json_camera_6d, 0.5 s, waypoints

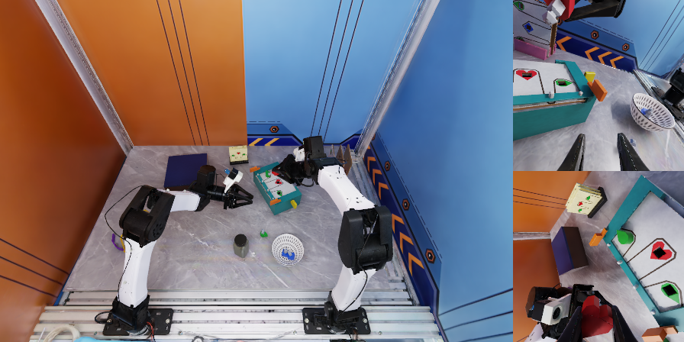R 79 3 899, -64 7 77, 61 65 45, 25. L -28 107 925, 98 18 1, -8 47 -88, 30. Camera 879, 0 -65 -76
{"right": {"position": [0.079, 0.003, 0.899], "rotation": [0.469, -0.755, 0.458, 0.613, 0.651, 0.447], "gripper": 0.025}, "left": {"position": [-0.028, 0.107, 0.925], "rotation": [0.166, -0.861, -0.480, -0.076, 0.474, -0.877], "gripper": 0.030}}

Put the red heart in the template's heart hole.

{"right": {"position": [0.099, 0.012, 0.926], "rotation": [0.458, -0.799, 0.389, 0.853, 0.519, 0.062], "gripper": 0.015}, "left": {"position": [-0.037, 0.177, 0.918], "rotation": [0.247, -0.625, -0.741, -0.276, 0.688, -0.672], "gripper": 0.030}}
